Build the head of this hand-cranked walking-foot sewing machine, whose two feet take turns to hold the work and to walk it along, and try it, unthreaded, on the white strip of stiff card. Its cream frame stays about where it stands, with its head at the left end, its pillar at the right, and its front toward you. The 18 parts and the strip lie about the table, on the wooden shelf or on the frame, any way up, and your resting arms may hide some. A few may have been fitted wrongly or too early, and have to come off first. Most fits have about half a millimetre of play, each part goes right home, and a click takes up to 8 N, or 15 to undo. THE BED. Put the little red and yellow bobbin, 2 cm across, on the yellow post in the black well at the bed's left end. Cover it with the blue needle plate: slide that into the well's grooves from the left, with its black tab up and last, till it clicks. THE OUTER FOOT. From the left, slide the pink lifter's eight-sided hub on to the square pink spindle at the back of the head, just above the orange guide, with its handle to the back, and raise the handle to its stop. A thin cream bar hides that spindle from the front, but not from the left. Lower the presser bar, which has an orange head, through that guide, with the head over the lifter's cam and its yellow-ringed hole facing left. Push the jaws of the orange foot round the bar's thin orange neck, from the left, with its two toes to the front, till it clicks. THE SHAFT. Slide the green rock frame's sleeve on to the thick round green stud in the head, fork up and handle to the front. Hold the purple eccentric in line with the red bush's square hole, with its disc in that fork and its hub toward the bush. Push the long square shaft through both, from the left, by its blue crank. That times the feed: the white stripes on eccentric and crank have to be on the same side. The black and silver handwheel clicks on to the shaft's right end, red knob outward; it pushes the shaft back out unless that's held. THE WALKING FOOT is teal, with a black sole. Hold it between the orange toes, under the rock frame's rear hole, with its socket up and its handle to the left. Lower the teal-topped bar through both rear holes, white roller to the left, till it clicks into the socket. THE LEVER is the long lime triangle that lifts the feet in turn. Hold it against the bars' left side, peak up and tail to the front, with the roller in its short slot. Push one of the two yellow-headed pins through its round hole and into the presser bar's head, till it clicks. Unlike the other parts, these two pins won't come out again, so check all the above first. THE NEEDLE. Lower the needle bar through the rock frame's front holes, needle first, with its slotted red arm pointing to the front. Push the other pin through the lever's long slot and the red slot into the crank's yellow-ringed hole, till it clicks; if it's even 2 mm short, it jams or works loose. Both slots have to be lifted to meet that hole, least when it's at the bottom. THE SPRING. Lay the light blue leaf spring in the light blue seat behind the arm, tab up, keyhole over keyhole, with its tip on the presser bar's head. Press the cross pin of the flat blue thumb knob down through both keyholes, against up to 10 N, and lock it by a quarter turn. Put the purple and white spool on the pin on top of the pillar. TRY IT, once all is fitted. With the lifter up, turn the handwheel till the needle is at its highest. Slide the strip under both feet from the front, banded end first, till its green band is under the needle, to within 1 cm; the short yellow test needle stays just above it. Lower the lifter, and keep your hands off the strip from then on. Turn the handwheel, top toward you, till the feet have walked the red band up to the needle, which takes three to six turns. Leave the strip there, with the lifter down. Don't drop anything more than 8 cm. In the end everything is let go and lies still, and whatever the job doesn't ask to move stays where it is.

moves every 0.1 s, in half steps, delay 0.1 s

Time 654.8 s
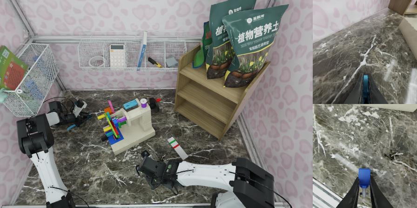C550 R498712317471589535578501562023 L406714409566551555566496425008

R482452546525510516490 L567434502503496506493
R473442554531512523490 L558410508506494509493
R466434559534512528490 L545388514509494515493
R468434557534512528490 L532382517509492517493
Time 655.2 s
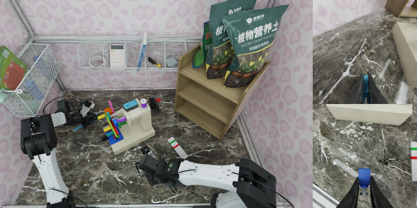C550 R496707322468584543581500559023 L418710405566555552566491426008

R470432556534514528490 L530378517511492516493
R474432556533514526490 L533384514509494515493
R475432553533514526490 L533384516509494515493
R480428555534516528490 L538376519513496516493
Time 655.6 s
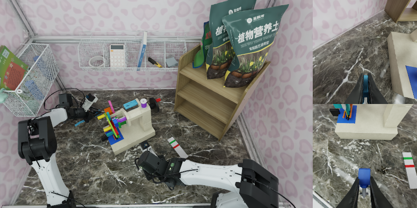C550 R492701329463575555583501555023 L424699405562558553568494427008

R481424552534516528490 L540368521515498516493
R485424552534518528490 L542368521517498515493
R487424551532518529490 L544370516517498513493
R491424548532518529490 L546374508514500512493
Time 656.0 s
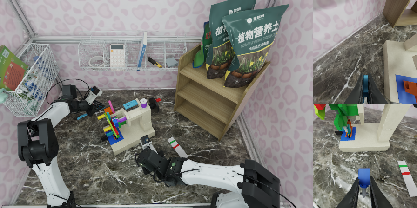C550 R489694335459564565586504550023 L431687407559561553567499426008

R493424548532518529490 L547374503514500512493
R495414550534522532490 L558360495512502510493
R500406553537524534490 L568348485512504510493
R505410548535524534490 L567350477511504506493
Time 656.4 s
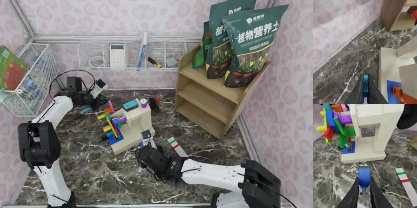C550 R487686342458551575589508544023 L440675407559563551565501424008

R508414543532524533490 L559360469511502504493
R511420537530522529490 L550376464509502502493
R511438526522518522490 L530402474509498502493
R513446524520516521490 L542412474510500500493
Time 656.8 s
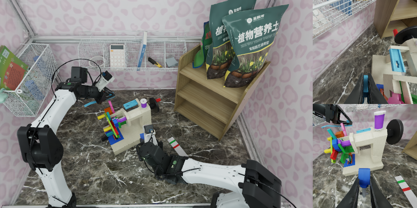C550 R486677348460537584592514538023 L451661403560563549562501422008

R515450524520516519490 L556418471512502498493
R514452522518516519490 L564414472516504497493
R513462516515512516490 L575420476519508494493
R512472510512508512490 L583426475521510492493
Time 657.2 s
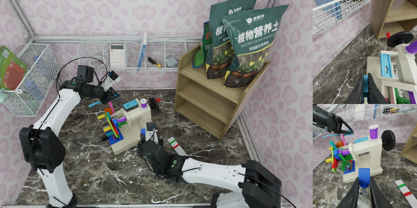C550 R487673351462530588592518534023 L457660400560566546562499421008

R509478506510506508490 L598430468520514488493
R511484504507506507490 L608438460517518485493
R511486504507506505490 L603440453511520484493
R511486504507506505490 L608446446507522480493
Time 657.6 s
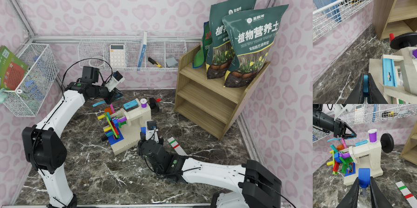C550 R487671352463527589593519533023 L461661402556565551563506423008

R509490502505504505490 L612454445505524481493
R508492501 L613458443504526479493
R504492499 L609456441502526477493
R502496500 L605456438498526478493
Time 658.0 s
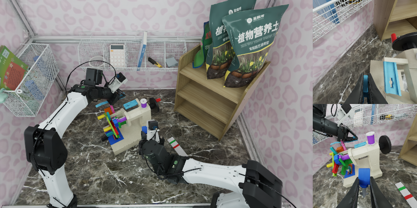C550 R488670352464524590593520532023 L464664403555564553563510423008

L599456439496524478493
L596458438494524479493
L599464439494524479493
L598468437492524479493
